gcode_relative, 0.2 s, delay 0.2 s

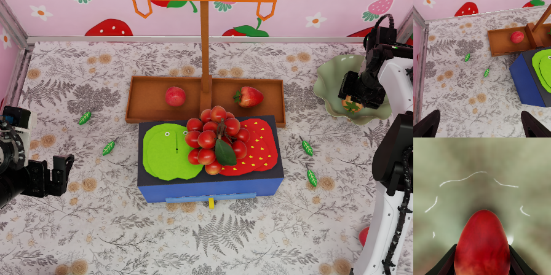R 515 -401 40, 19 -7 -98, -37 -93 0, 55. L 253 305 263, 70 -11 -71, -17 -99 -1, 96. Camera 5 -6 867, 43 1 -90, 0 -100 -1

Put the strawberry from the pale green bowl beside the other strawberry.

T1 G91 G1 X-2.4 Y6.8 Z36.2 A-0.4 B-0.8 C0.4 S49.7
